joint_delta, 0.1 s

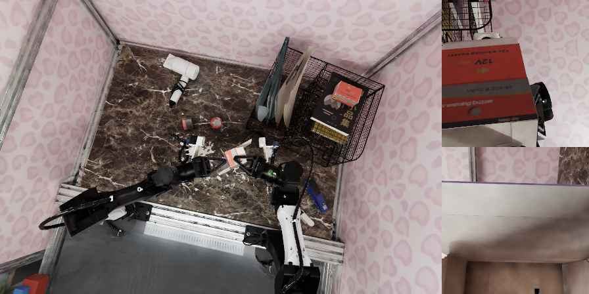R joints 8 70 35 24 -71 76, 267 -109 241, 18 98 -8, 2 -9 -100, 82. L joints -50 86 35 61 14 -91, 249 -57 264, 43 -89 15, -7 14 99, 0. Camera 159 -73 1068, 17 4 -98, 20 -98 0

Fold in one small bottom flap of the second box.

R505501500498497498489 L502461443489503503500
